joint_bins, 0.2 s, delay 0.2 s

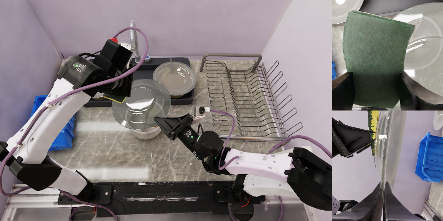R joints 60 70 22 54 19 82, 204 12 266, 75 65 14, 17 1 -99, 4. L joints -37 88 107 -75 -25 -20, 297 153 320, 67 2 -74, -12 -98 -13, 53. Camera -121 9 860, 51 -3 -86, -2 -100 2

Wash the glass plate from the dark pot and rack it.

127 105 133 86 141 128 0 150 126 129 130 140 148 92
